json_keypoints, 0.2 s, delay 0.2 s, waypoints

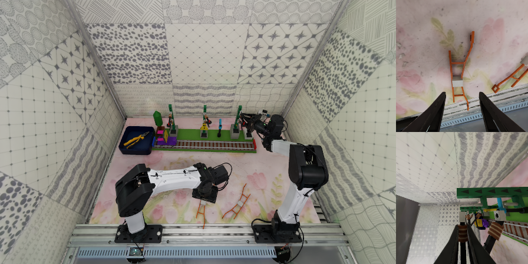R 516 -197 240, 71 70 0, 0 -1 -100, 15. L 139 7 71, 3 -8 -100, -29 -96 6, 59. Camera -135 44 878, 64 0 -76, 0 -100 0
{"right": {"points": [430.2, -281.5, 240.9, 515.6, -197.1, 258.1, 515.7, -197.4, 222.7]}, "left": {"points": [135.6, 16.7, 190.6, 128.0, -30.1, 73.6, 150.6, 45.0, 68.5]}}

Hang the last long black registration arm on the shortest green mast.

{"right": {"points": [429.5, -281.6, 240.0, 515.0, -197.4, 249.9, 515.1, -197.5, 229.9]}, "left": {"points": [132.0, 19.8, 177.8, 119.9, -19.4, 58.3, 143.1, 56.1, 57.3]}}
